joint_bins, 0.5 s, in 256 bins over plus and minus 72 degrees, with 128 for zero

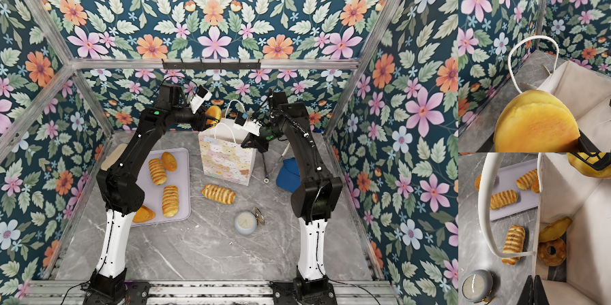R joints 11 123 136 -83 -41 -61, 434 -115 267, 12 68 -72, 98 -20 -2, 2. L joints -18 137 146 -41 45 16, 542 1 303, 34 -86 -39, -90 -41 11, 59. Camera -105 -61 893, 63 0 -78, 0 -100 0

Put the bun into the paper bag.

128 128 128 128 128 128 0 127 126 116 131 127 133 49
